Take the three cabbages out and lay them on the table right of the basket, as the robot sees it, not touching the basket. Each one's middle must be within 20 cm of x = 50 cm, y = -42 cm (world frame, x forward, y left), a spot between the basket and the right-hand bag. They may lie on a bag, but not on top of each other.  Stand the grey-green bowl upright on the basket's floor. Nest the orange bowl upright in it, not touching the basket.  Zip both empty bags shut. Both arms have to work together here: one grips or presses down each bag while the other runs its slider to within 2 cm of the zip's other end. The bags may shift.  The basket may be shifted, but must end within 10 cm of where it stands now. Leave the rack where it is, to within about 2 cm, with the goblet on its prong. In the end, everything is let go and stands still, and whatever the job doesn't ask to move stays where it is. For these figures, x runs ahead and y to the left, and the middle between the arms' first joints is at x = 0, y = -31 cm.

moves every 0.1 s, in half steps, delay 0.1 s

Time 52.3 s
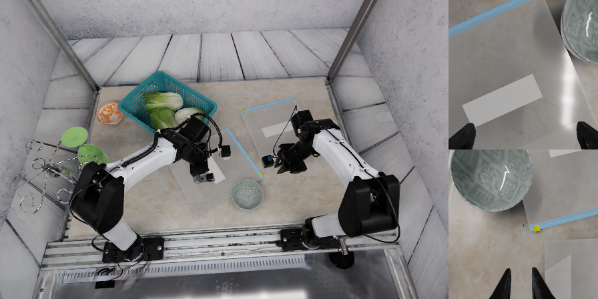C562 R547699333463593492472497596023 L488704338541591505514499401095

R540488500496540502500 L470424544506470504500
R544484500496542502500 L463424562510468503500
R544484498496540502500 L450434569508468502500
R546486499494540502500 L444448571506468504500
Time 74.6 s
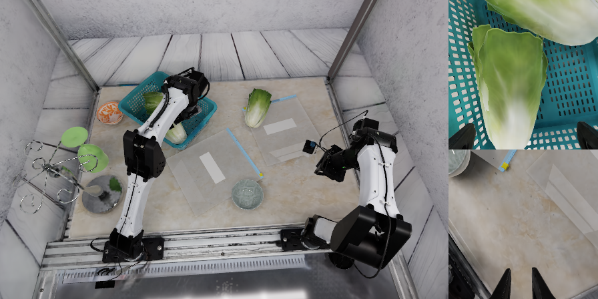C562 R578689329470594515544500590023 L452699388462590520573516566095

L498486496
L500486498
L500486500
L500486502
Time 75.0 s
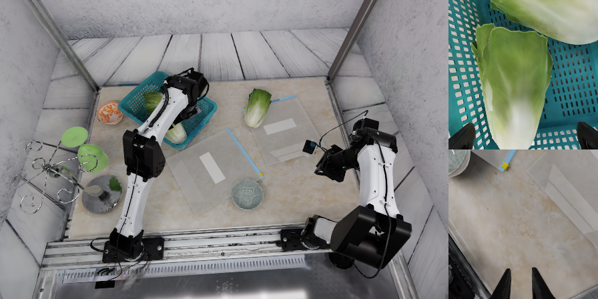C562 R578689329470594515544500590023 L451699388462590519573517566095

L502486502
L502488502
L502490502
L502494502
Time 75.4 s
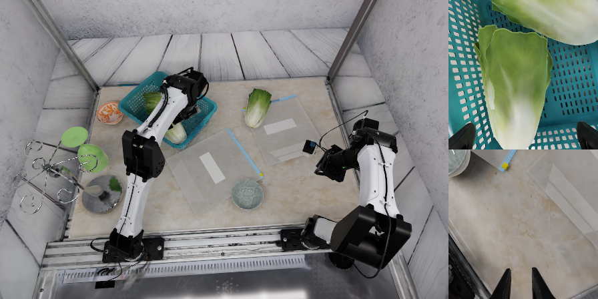C562 R578689329470594515544500590023 L451698387462590520573516566095

hold
hold
hold
hold
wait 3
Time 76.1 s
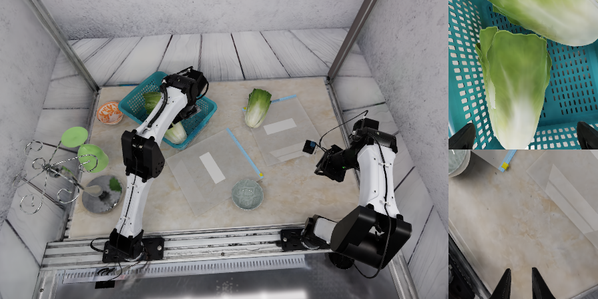C562 R578689329470594515544500590023 L451698388462590521573516566095

hold
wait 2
L490510503495500486500
L478514507492498470500
L468540506486498471500
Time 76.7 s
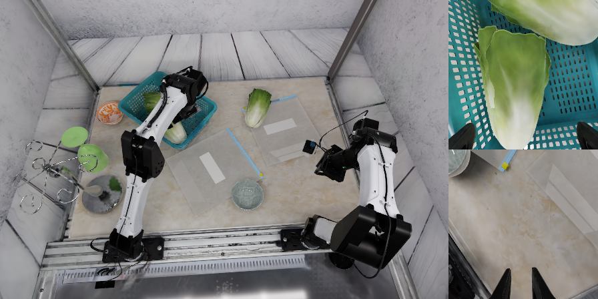C562 R578689329470594515544500590023 L451698388465592520574514566095

L468554504483498481500
L482562503485502489500
L498566500484504495500
L504574496484504497500
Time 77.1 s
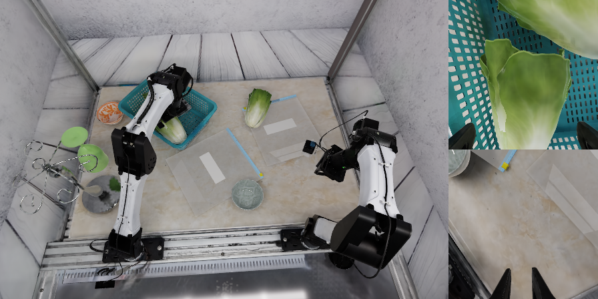C562 R578689329470594515544500590023 L444701389473595514573510568095

L502578494484504501500
L500578494484504501500
L498574494484502501500
L498570496484502501500
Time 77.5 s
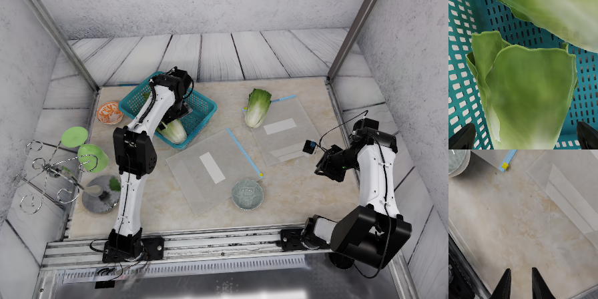C562 R578689329470594515544500590023 L445705389474596512574512566095

L496568494484500501500
L494566494486500501500
L494560496486500501500
L492552496488500501500
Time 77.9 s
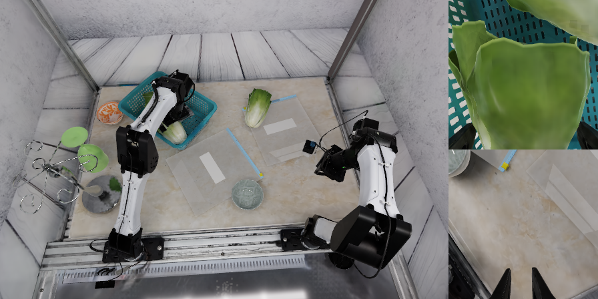C562 R578689329470594515544500590023 L445709389473596509574514566095

L492550496488500501500
L494544496490500501500
L496540496490500501500
L496540496492500502500
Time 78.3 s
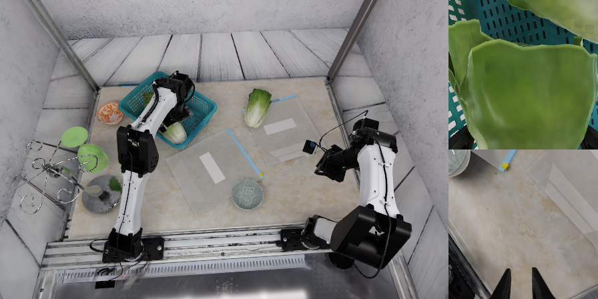C562 R578689329470594515544500590023 L445711388473596508574515565095

L496540496492500502500
L496536496492500500500
L496528494492500500500
L496518496
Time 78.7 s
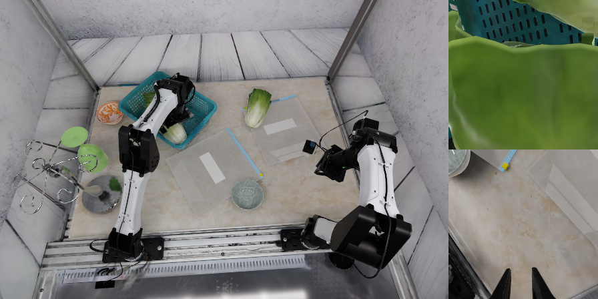C562 R578689329470594515544500590023 L444714388473596506574517565095

L498506496
hold
hold
L502496500
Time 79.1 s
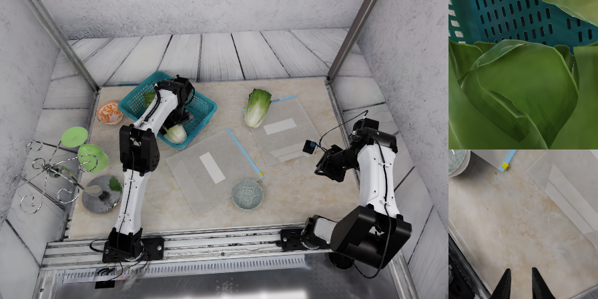C562 R578689329470594515544500590023 L444716388473596503574519565095

L500494500
L500496500
L500496500
L500496500
L500496500
L500496500
L502496500
L500496500
L500496500
L500496500
L502494502
L502494502
L502494502502500500460
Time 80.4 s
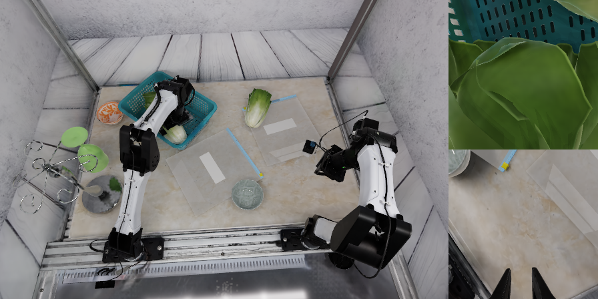C562 R578689329470594515544500590023 L444717388473596503574519564095

L502494502502500500460
L502494504504500500472
L504494504502500500474
L504494504502500500474
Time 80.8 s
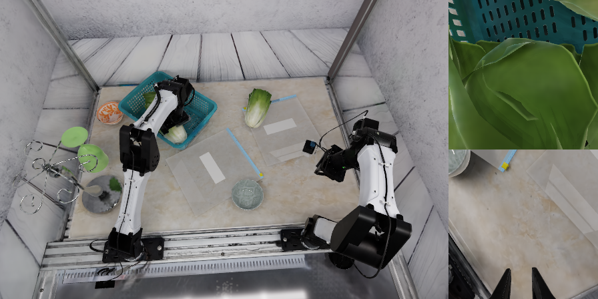C562 R578689329470594515544500590023 L444716387472596503574519564077

L502494504502500500474
L502496502
hold
hold
hold
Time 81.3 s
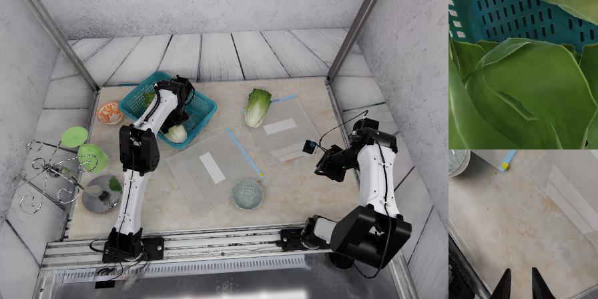C562 R578689329470594515544500590023 L444716388473596504574519565077

hold
hold
hold
L498502498
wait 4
L506456494506512496490
L515408491512526495490
L519364487518538493490
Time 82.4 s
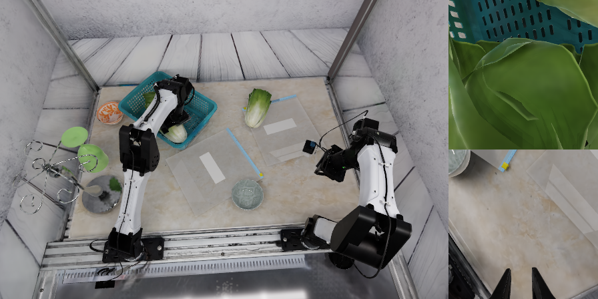C562 R578689329470594515544500590023 L444715387473596504575519564077

L529328490527546489490
L541330484527552487490
L549354477523556489490
L576392472517558491490
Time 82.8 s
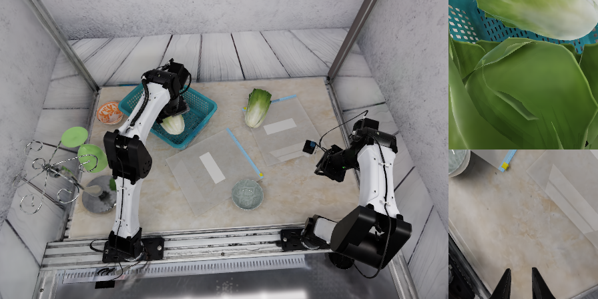C562 R578689329470594515544500590023 L447690386479595522586507550077

L598416471513558491490
L610446474511552491490
L609462478511544489490
L601474481511536489490
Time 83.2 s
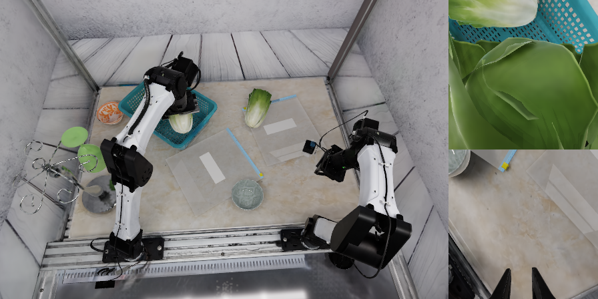C562 R578689329470594515544500590023 L461680381489595529597504526077

L571474492513526489490
L572478496513524487490
L578482496513524487490
L593484493515526487490
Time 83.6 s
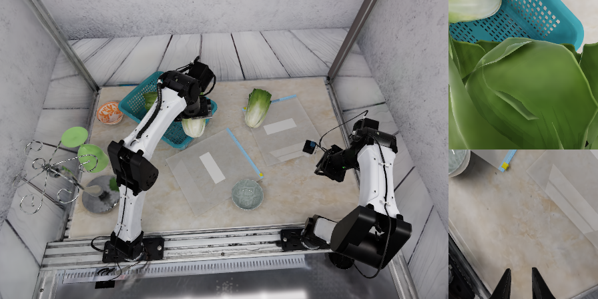C562 R578689329470594515544500590023 L472680378495595531599501513077

L580486494513522487490
L584496495513524487490
L582510496511526487490
L590518497513530487490
